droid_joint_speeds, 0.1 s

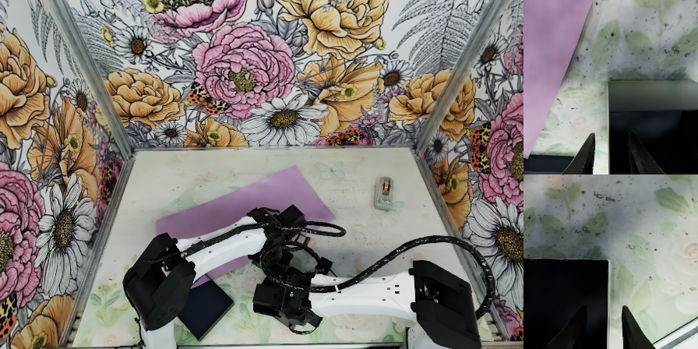R joints 75 100 65 -62 25 110, 139 -60 64, 39 -22 -89, -55 -83 -3, 32. L joints -50 104 76 -58 1 -17, 220 30 76, 4 -8 -100, -55 -83 4, 33. Camera -125 61 894, 64 -1 -77, -1 -100 0

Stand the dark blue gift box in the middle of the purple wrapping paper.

[0.02, -0.02, -0.02, 0.00, 0.02, 0.02, 0.72, 0.00, -0.03, -0.02, 0.03, 0.00, 0.00, 0.71]
